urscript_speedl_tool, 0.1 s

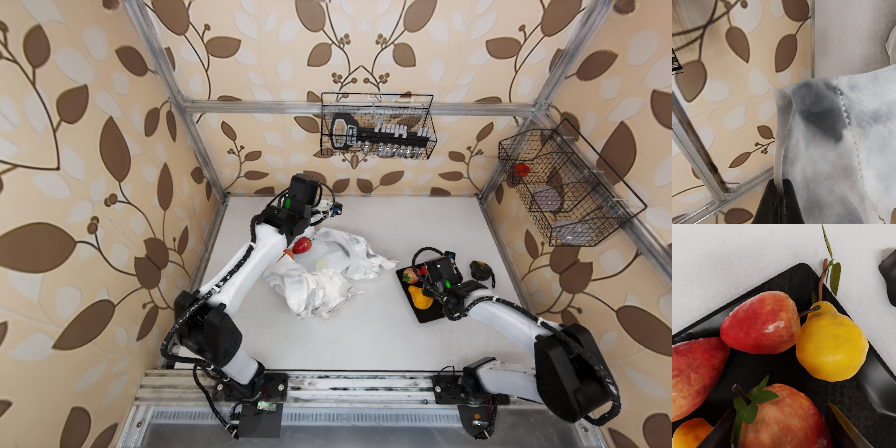R 332 832 406, 21 81 55, 95 -2 -32, 55. L -105 589 565, -11 52 85, -12 84 -53, 2. Camera 890, 0 78 62, 100 0 0

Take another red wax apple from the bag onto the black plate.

speedl(in_tool([-0.004, -0.003, 0.012, 0.05, 0.06, 0.04]), a=5) # right
rq_move(67) # right
speedl(in_tool([0.054, -0.032, -0.051, 0.07, -0.05, 0.15]), a=5) # left
rq_move(255) # left
